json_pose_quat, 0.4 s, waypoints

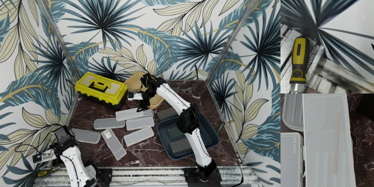R 384 63 139, -9 56 -82, 99 14 -1, 86. L 67 508 119, -17 76 -63, 89 39 23, 60. Camera -112 54 883, 63 -1 -78, -1 -100 1
{"right": {"position": [0.384, 0.063, 0.139], "rotation": [0.231, -0.626, -0.720, -0.190], "gripper": 0.086}, "left": {"position": [0.067, 0.508, 0.119], "rotation": [0.290, -0.451, -0.782, -0.317], "gripper": 0.060}}

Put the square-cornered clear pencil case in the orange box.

{"right": {"position": [0.384, 0.077, 0.145], "rotation": [0.265, -0.595, -0.732, -0.199]}, "left": {"rotation": [0.289, -0.451, -0.783, -0.318], "gripper": 0.059}}
